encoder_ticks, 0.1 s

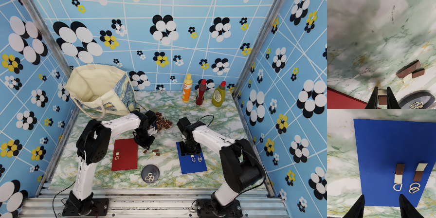R joints 27 93 58 -53 0 18, 248 -182 60, 2 1 -100, 15 -99 -1, 50. L joints -37 124 92 -61 11 -6, 296 45 29, -17 -12 -98, -48 -85 19, 13. Camera -120 -60 886, 63 1 -77, 1 -100 -1
2353,3109,2710,1441,2046,2251,50,1625,3460,3092,1354,2173,1979,13

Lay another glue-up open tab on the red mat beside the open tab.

2477,3261,2871,1413,2045,2414,50,1711,3319,2937,1401,2101,1825,9
